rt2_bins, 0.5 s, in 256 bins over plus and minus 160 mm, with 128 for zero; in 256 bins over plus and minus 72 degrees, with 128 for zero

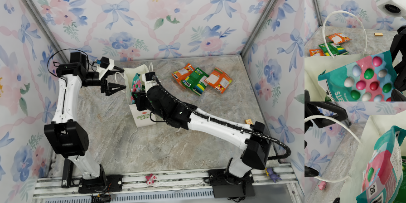R 314 105 293, 69 61 -39, 41 -77 -48, 32. L 372 165 326, 12 -96 -26, -99 -12 1, 83. Camera -103 46 970, 49 0 -87, -5 -100 -2

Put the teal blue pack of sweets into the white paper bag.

0 87 54 145 106 112 137 113 128 128 128 128 128 128 32
